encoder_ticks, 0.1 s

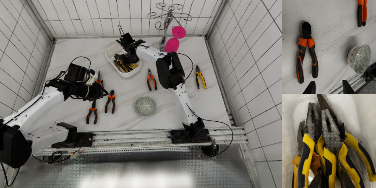R joints 33 141 119 -42 -3 12, 475 28 44, 34 29 -89, 42 -90 -13, 25. L joints -21 61 40 -41 28 -32, 200 139 130, 21 -58 -78, -2 -80 59, 35. Camera -183 -34 845, 47 -2 -88, -4 -100 1
2429,3648,3400,1566,2014,2184,25,1805,2738,2499,1582,2363,1680,35

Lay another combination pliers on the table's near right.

2429,3646,3396,1567,2014,2184,0,1805,2738,2499,1582,2363,1680,36
